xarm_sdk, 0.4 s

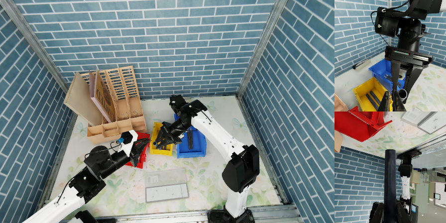R 267 -2 246, -29 76 -58, -88 -45 -14, 14. L 256 41 299, 61 -79 -11, -79 -61 0, 4. Camera -61 -36 888, 62 -2 -79, -6 -100 -2
right.set_servo_cartesian([267.3, -2.5, 246.1, -166.4, 53.4, -52.3])
right.set_gripper_position(133)
left.set_servo_cartesian([256.5, 40.9, 299.4, 177.8, -83.9, -50.1])
left.set_gripper_position(35)

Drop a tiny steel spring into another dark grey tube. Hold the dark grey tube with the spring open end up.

right.set_servo_cartesian([262.7, -1.0, 257.8, -178.6, 62.5, -66.4])
right.set_gripper_position(0)
left.set_servo_cartesian([257.9, 41.7, 321.4, -3.1, -89.0, -227.5])
left.set_gripper_position(12)
